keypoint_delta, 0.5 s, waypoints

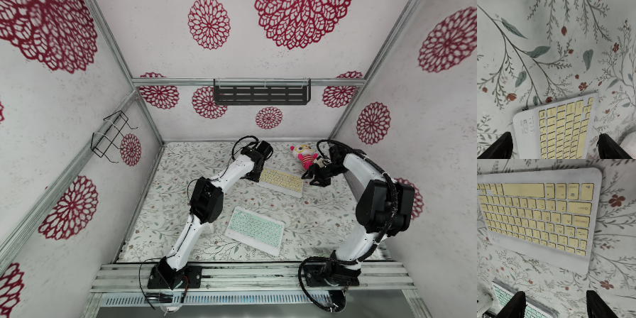R 345 692 441, -46 87 15, 81 49 -31, 51. L 93 713 507, 13 91 39, 31 -41 86, 75. Camera 798, 0 77 64, 100 0 0

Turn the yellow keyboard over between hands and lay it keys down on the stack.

R498533504505502501498498506 L510525516479529438525469567
